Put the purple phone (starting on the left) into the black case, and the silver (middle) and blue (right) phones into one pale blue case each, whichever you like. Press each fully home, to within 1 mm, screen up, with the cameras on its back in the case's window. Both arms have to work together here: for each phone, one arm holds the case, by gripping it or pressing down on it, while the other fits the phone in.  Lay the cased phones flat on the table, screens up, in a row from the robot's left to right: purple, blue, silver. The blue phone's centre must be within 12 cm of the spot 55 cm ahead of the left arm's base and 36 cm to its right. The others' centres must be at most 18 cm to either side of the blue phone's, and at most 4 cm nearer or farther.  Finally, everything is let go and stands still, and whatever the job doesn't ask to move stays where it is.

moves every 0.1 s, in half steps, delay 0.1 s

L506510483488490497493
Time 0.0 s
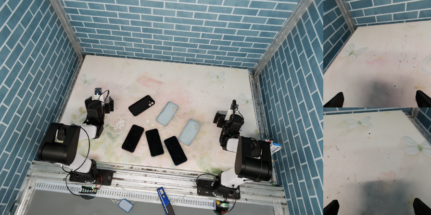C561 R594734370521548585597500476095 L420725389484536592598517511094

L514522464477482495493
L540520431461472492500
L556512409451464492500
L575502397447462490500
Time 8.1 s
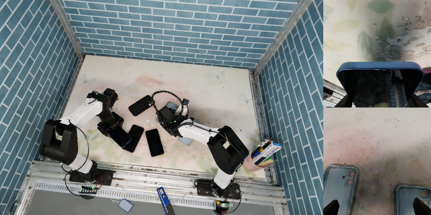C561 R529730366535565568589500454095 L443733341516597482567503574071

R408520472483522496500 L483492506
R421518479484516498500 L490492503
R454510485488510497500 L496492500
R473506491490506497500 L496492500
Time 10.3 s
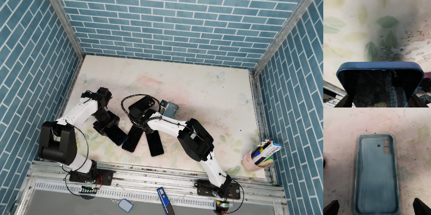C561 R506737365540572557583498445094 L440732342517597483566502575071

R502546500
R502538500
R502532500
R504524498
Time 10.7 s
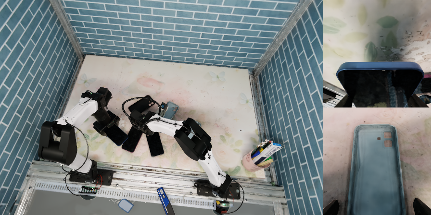C561 R506743365540572557583498445094 L440732342517597483566502575071

R504518498
R506514497
R506512497
R507512495
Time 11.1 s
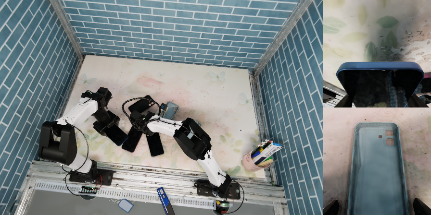C561 R506744365539571558583499445094 L440732342517597483566502575071

R507512495
R506510495
R504506498
R504506498
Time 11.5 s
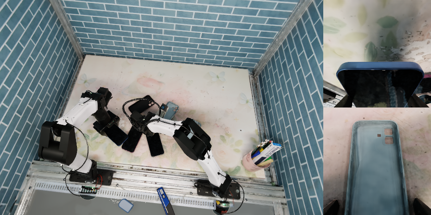C561 R506745365539571558583499444094 L440732342517597483566502575071

R504504498
R504504496
R504504496
R504504496
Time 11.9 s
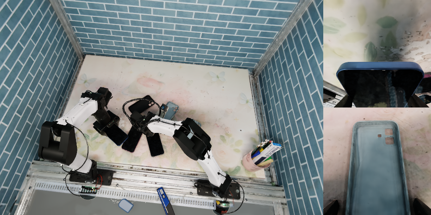C561 R506745365539571559583500444094 L440732342517597483566501575071

R502504498
R502504498
R502502498
R502504498
R502502496
R502502496
R502502496498500498468
R502504498498500498468
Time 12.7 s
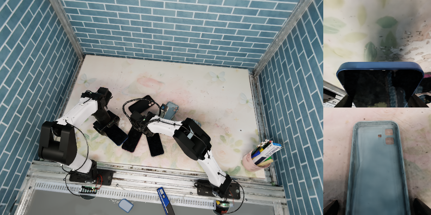C561 R506745365539571559583501444087 L440732342517597484566501575071

R504502496498500498483
R506502495498500498489
R506502495498500498489
R504502496498500498489
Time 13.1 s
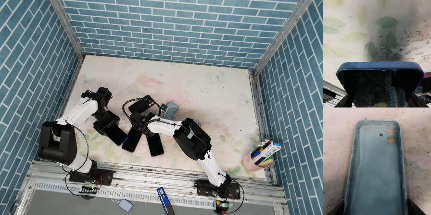C561 R505745365539571559583501445075 L440732342517597484566501575071

R509482491498500496490
R515464488495500494490
R517428488498500496490
R517396490500502500490
R493392513516488516490
R467394542534476532490
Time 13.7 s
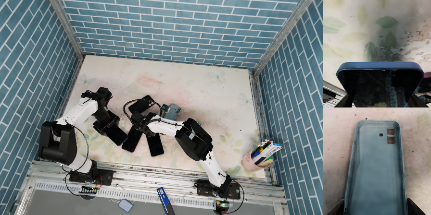C561 R509743361542574553584492446075 L440732342517597484566501575071

R460404551540458534490
R454414558542446531490
R458420557539438524490
R460414559539432522490
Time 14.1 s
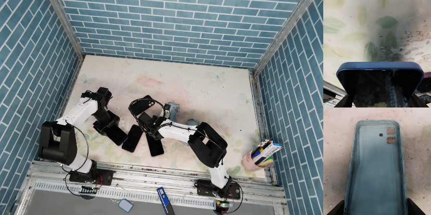C561 R510739359525575562594497465075 L440732342517597484566501575071

R462410557538430520490
R462406553538428518490
R462406551538428518490
R461408549538428518490
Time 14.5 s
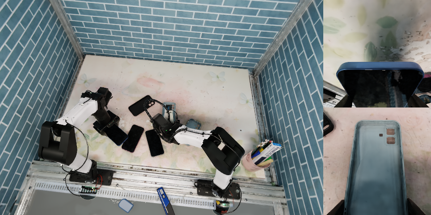C561 R513740360502575566600498500075 L440732342517597484566501575071

R461410547538426518490
R463410545538426518490
R463410543538424518490
R464410540538424518490
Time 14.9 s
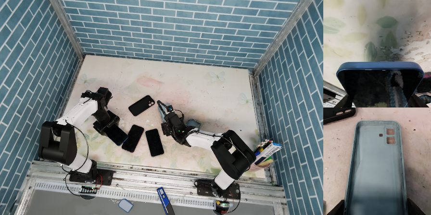C561 R515742359479576561594498534075 L440732342517597484566501575071

R466416536534424516490
R469424532530422515490
R482430534534438516490
R496438537536454518490
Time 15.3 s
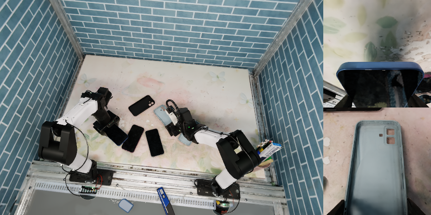C561 R516742359458576549577501564075 L440732342517597484566501575071

R490464537534472516490
R483484542530484515490
R475490547523492511490
R479496543515498508490
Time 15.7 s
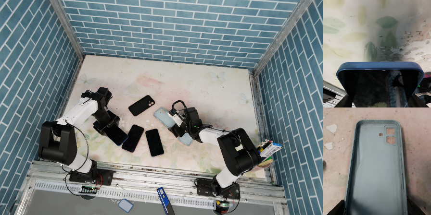C561 R518745358449573545567501574075 L440732342517597484566501575071

R484494534509500505507
R489502529502504502500
R493504529500506498500
R497508525498506498500
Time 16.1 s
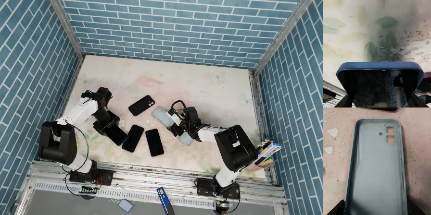C561 R516745360446571545564501577075 L440732342517597484566501575071

R500508518498508496500
R502508516498508496500
R504508514498508496500
R504508514498508496500
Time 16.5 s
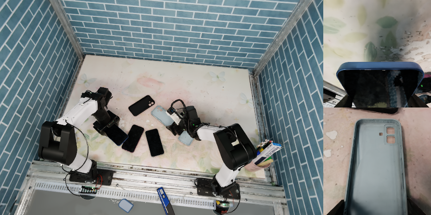C561 R516745361446571544564501577075 L440732342517597484566501575071

R504508514498508496500
R504508514498508496500
R504508514498508496500
R504508514498508496500
R504508514498508496500
R504508514498508496500
R504508514498508496500
R504508514498508496500
R504508514498508496500
R504508514498508496500 L513502509
R504508514498508496500 L526502517
R504508514498508496500 L557504538
R504508514498508496500 L581508553
R504508514498508496500 L598510565
R504508514498508496500 L600510569
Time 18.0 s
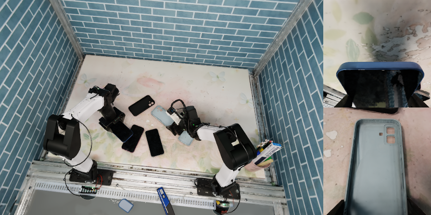C561 R516745361446571544564501577075 L448732348516597483567502574071

R504508514498508496500 L602510569500496498490
R504508514498508496500 L602510567
R504508514498508496500 L602512563
R504508514498508496500 L601512559496494500490
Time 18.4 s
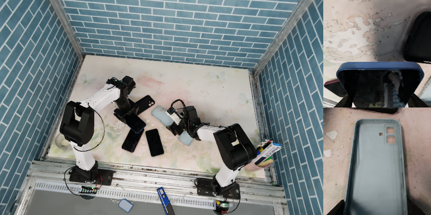C561 R516745361446571544564501577075 L464732361516598485568500573071

R504508514498508496500 L599512553494494501490
R504508514498508496500 L598512551492496501490
R504508514498508496500 L596512547492496501490
R504508514498508496500 L596512545492496503490
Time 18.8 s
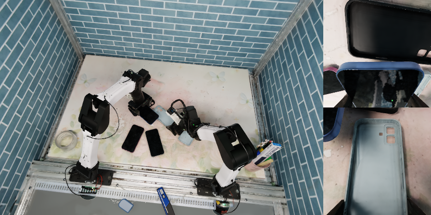C561 R516745361446571544564501577075 L481733374517598487568498574071

R504508514498508496500 L583520523490496503490
R504508514498508496500 L573528504491498505490
R504508514498508496500 L549534474489498505490
R504508514498508496500 L536532464489498505490
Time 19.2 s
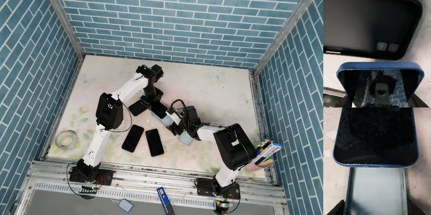C561 R516745361446571544564501577075 L495735381517598487568497574071

R504508514498508496500 L524524465492498503490
R504508514498508496500 L521522471492496503490
R504508514498508496500 L514520478494498501490
R504508514498508496500 L513512488
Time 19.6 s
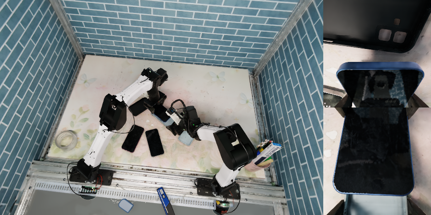C561 R516745361446571544564501577075 L498738377515598484567501574071

R504508514498508496500 L511514489
R504508514498508496500 L511512491
R504508514498508496500 L511512491
R504508514498508496500 L511512491
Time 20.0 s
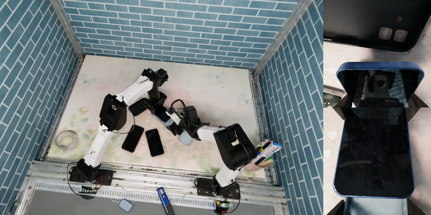C561 R516745361446571544564501577075 L498738377516598484567501574071

R504508514498508496500 L509510491
R504508514498508496500 L507508493
R504508514498508496500 L504504498
R504508514498508496500
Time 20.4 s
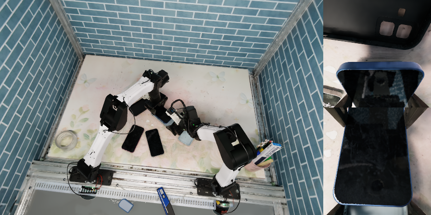C561 R516745361446571544564501577075 L499739376516597483567502574071

R504508514498508496500
R504508514498508496500
R504508514498508496500
R504508514498508496500 L502502498500498502490
R504508514498508496500 L504504498
R504508514498508496500 L508506497500498504490
R504508514498508496500 L509508495
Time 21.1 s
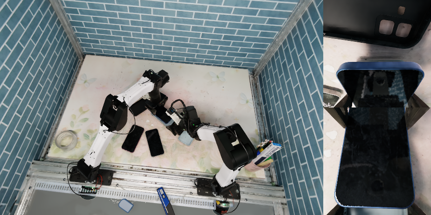C561 R516745361446571544564501577075 L500739376516597483566502575071

R504508514498508496500 L513508490
R504508514498508496500 L517506488
R504508514498508496500 L519504488
R504508514498508496500 L517506488
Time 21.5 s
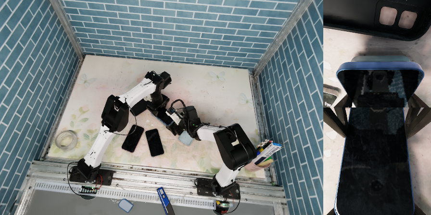C561 R516745361446571544564501577075 L502740374516597483566502575071

R504508514498508496500 L513506490
R504508514498508496500 L507506493
R504508514498508496500 L504504498
R504508514498508496500
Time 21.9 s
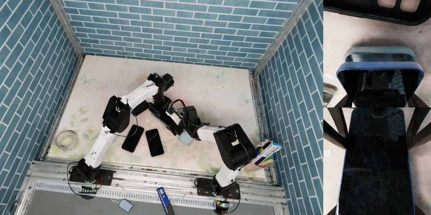C561 R516745361446571544564501577075 L504741372516597483567502575071

R504508514498508496500
R504508514498508496500
R504508514498508496500
R504508514498508496500
R504508514498508496500
R504508514498508496500
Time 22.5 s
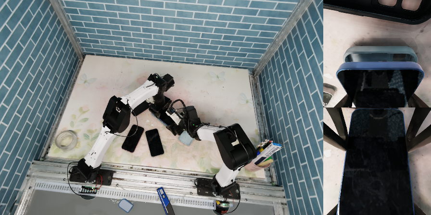C561 R516745361446571544564501577075 L505741371515597483566503575071

R504508514498508496500
R504508514498508496500
R504508514498508496500
R504508514498508496500
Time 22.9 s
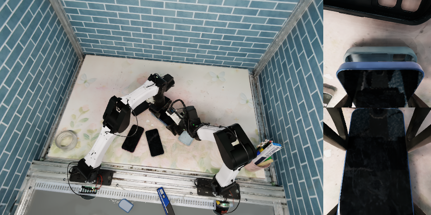C561 R516745361446571544564501577075 L505741372515597483566502575071

R504508514498508496500
R504508514498508496500 L500504500
R504508514498508496500 L500510500
R504508514498508496500 L500518500
R504508514498508496500 L500522498
R504508514498508496500 L500520500
R504508514498508496500 L502518502
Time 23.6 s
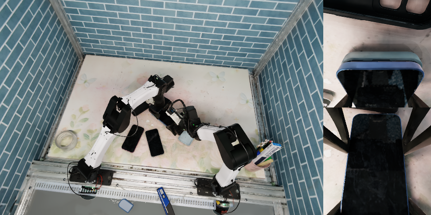C561 R516745361446571544564501577075 L504743371515597483566503575071

R504508514498508496500 L500516500
R504508514498508496500 L500516498
R504508514498508496500 L500514498498500502514
R504508514498508496500 L500516498498500502511
